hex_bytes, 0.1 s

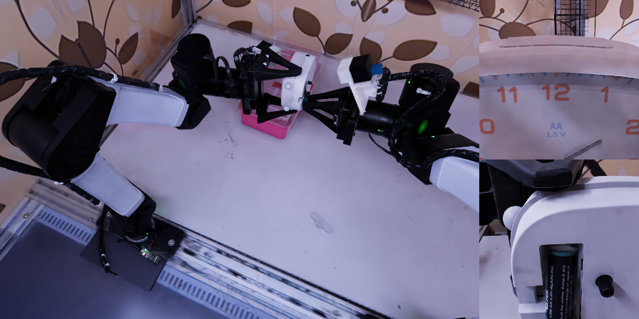R 133 441 384, -90 15 42, 42 2 91, 13. L 94 423 399, 96 -8 -26, -8 -100 1, 92. Camera 701, 0 86 51, 100 1 0

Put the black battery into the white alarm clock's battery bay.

800800800800800800FFF80080080080180880472E
